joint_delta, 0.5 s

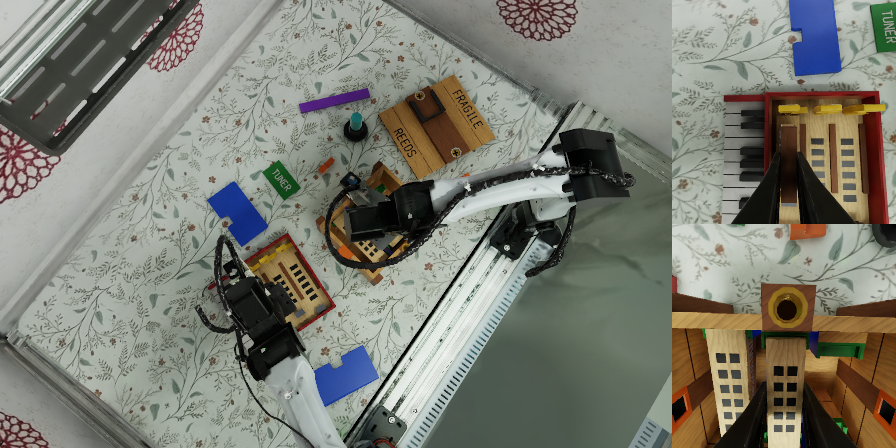R joints 45 100 68 -52 9 53, 257 -89 72, 23 -4 -97, -15 -99 0, 31. L joints -20 96 54 -19 0 0, 363 170 63, 47 -17 -87, -35 -94 0, 15. Camera 219 106 985, 11 -15 -98, -81 -59 0

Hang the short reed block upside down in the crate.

R500504495509499500489 L500496504495500501489
